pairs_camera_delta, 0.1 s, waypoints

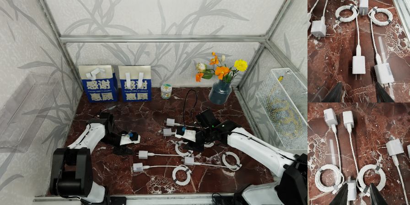R 152 203 796, -57 45 69, 18 -75 63, 35. L -104 226 817, 70 48 52, -4 77 -64, 52. Camera 875, 1 -63 -77

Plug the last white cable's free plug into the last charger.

done
